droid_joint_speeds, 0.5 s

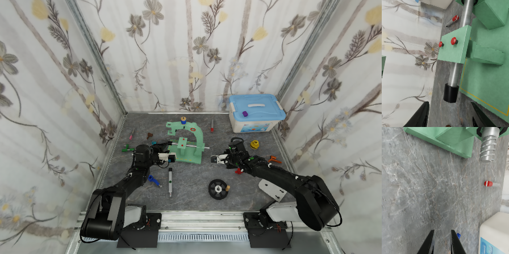R joints 31 78 41 -13 4 -67, 308 -136 94, 58 26 -77, 80 1 61, 19. L joints -6 72 23 25 28 79, 338 195 139, 76 -54 -36, -49 -11 -87, 48. Camera -126 60 897, 63 0 -78, 0 -100 0

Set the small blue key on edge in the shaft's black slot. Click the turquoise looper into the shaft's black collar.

[-0.52, 0.18, 0.15, -0.17, -0.48, -0.03, 0.81, 0.14, -0.14, 0.21, -0.64, -0.02, -0.22, 0.51]
